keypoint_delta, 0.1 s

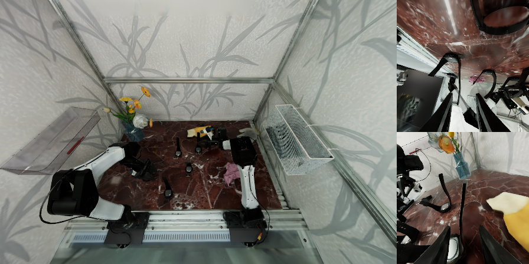R 7 743 528, -98 16 11, 16 36 92, 48. L -249 682 252, 68 70 -21, 14 16 98, 37. Camera 800, 0 77 64, 100 0 0

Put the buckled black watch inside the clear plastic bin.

R538473501499497494499501502 L500503509489508474468516487
